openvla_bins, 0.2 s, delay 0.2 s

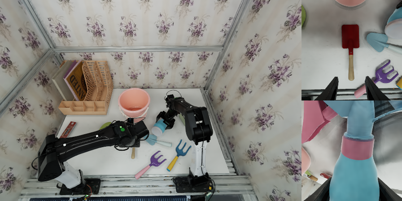R 73 171 949, -43 66 62, 79 61 -10, 72. L -106 229 761, 0 36 93, 100 -2 1, 47. Camera 875, 1 -65 -76

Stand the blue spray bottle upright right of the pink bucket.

128 124 125 129 128 128 88 128 128 128 128 128 128 136
